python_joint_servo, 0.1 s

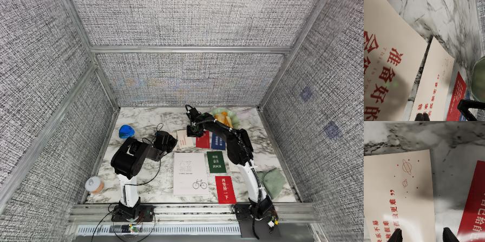R joints 33 138 118 -52 -4 31, 447 -4 41, 22 22 -95, 6 -98 -21, 39. L joints -22 112 44 32 12 -71, 413 98 30, 66 -49 -56, 33 -48 81, 0. Camera -128 68 889, 64 -1 -77, -1 -100 0
right.servo_j([0.571, 2.406, 2.055, -0.909, -0.074, 0.535])
right.gripper.move(0.039)
left.servo_j([-0.379, 1.949, 0.769, 0.564, 0.205, -1.245])
left.gripper.move(0.000)

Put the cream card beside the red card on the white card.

right.servo_j([0.576, 2.410, 2.049, -0.903, -0.073, 0.548])
right.gripper.move(0.040)
